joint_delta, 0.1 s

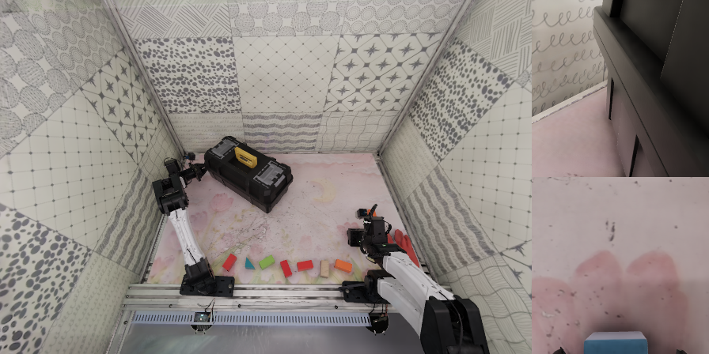R joints 5 49 11 -14 3 3, 221 -292 31, 61 0 -79, 0 -100 0, 52. L joints 27 150 101 21 76 22, 568 414 57, 64 -76 -11, -76 -65 10, 0. Camera -151 56 895, 61 4 -79, 4 -100 -2

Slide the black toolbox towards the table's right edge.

R500500500500500500501 L499495495500498501500
